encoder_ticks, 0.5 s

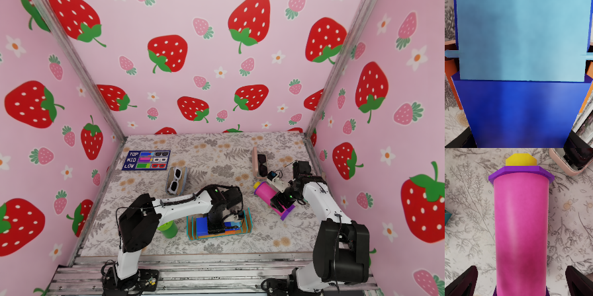R joints -1 92 63 -47 -14 -46, 328 -273 94, 24 25 -94, 71 -70 0, 96. L joints -56 117 87 -62 0 24, 211 3 49, -2 3 -100, -98 -19 1, 68. Camera -77 -64 900, 64 6 -76, 7 -100 -2
2034,3095,2765,1508,1887,1524,96,1416,3375,3040,1340,2047,2321,68

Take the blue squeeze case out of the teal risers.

2034,3095,2765,1508,1885,1524,96,1423,3300,3170,1157,2070,2292,26
